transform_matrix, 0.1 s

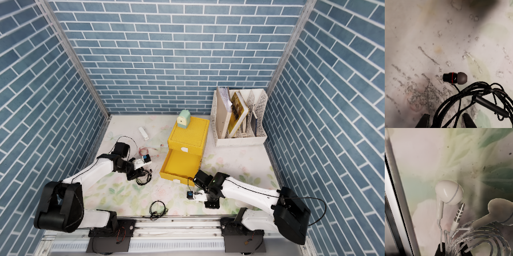R 104 -155 51, -1 5 -100, 100 -6 -1, 14. L 256 204 64, 18 -44 -88, -92 -40 1, 29. Camera -117 -51 891, 64 -2 -77, -1 -100 2
right matrix: 0.060 0.998 -0.007 0.104 0.997 -0.059 0.049 -0.155 0.049 -0.010 -0.999 0.051; gripper: 0.014
left matrix: 0.358 -0.916 0.180 0.256 -0.802 -0.400 -0.444 0.204 0.478 0.015 -0.878 0.064; gripper: 0.029

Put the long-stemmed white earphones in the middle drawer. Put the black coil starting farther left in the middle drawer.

right gripper: 0.000
left matrix: 0.301 -0.942 0.152 0.260 -0.832 -0.337 -0.440 0.199 0.465 0.006 -0.885 0.111; gripper: 0.000
